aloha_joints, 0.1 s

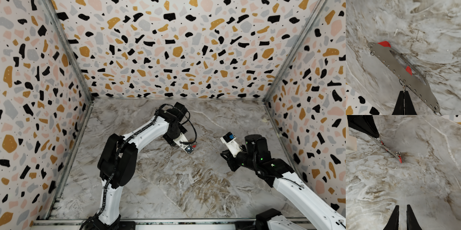R joints 19 58 40 -27 -14 -14, 270 -169 150, 57 45 -69, 62 -78 0, 11. L joints -35 117 97 -51 7 107, 374 21 98, 20 -29 -94, -57 74 -35, 2. Camera -115 75 875, 64 -2 -77, -1 -100 2
[-0.618, 2.038, 1.696, -0.893, 0.122, 1.860, 0.02, 0.323, 1.019, 0.691, -0.463, -0.246, -0.236, 0.12]

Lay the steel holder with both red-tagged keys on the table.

[-0.641, 1.987, 1.560, -0.891, 0.083, 1.811, 0.00, 0.323, 1.019, 0.691, -0.463, -0.246, -0.236, 0.11]
